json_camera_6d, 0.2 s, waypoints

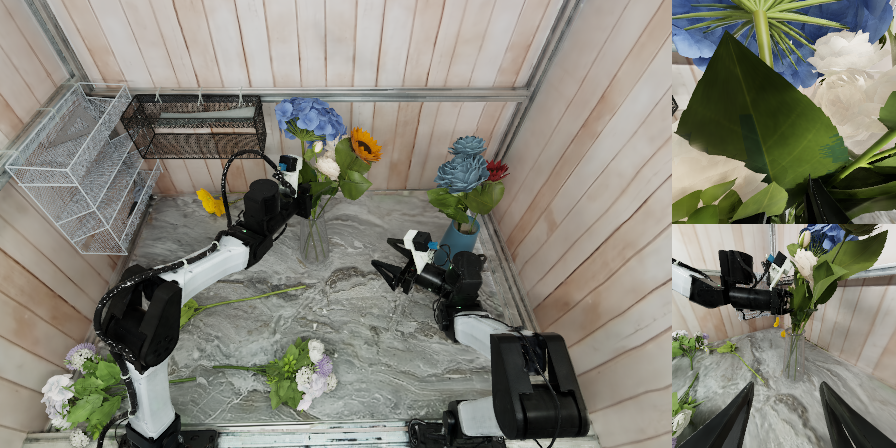R 110 66 817, -83 -43 36, 56 -63 54, 70. L -66 -102 889, 49 -59 64, 87 32 -38, 26. Camera 901, 0 -63 -77
{"right": {"position": [0.110, 0.066, 0.817], "rotation": [0.004, -0.647, -0.762, 0.556, -0.632, 0.540], "gripper": 0.070}, "left": {"position": [-0.066, -0.102, 0.889], "rotation": [-0.020, -0.743, -0.669, 0.871, 0.316, -0.376], "gripper": 0.026}}

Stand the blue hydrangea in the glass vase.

{"right": {"position": [0.111, 0.066, 0.817], "rotation": [0.004, -0.649, -0.761, 0.558, -0.630, 0.540], "gripper": 0.070}, "left": {"position": [-0.080, -0.086, 0.871], "rotation": [-0.029, -0.739, -0.673, 0.867, 0.316, -0.384], "gripper": 0.026}}
